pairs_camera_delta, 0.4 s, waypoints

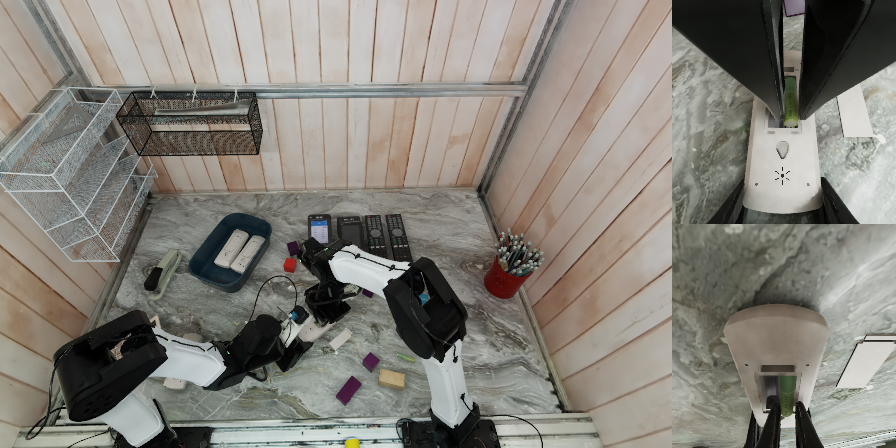R -36 244 911, -19 74 64, 65 58 -48, 12. L -84 285 907, 60 1 80, 65 57 -49, 48. Camera 891, -1 -64 -77

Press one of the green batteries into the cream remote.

R: position x=+2 y=+3 z=-1 rotation rx=-0.1 ry=+1.1 rz=-0.5 grip=+1 | L: position x=-1 y=+0 z=+0 rotation rx=+0.0 ry=+0.3 rz=-0.1 grip=-7
